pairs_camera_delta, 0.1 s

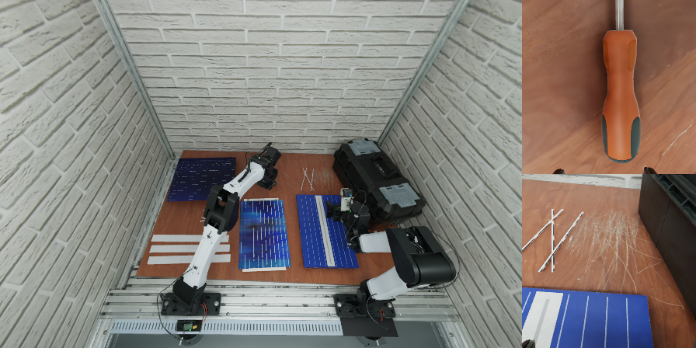R 348 127 932, 0 -46 89, 100 -8 -3, 94. L 42 40 1032, 16 30 94, 40 -89 22, 48. Camera 878, 0 -64 -77

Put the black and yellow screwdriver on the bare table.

L: position x=-25 y=+4 z=-61 rotation rx=-1.5 ry=+4.9 rz=+10.3
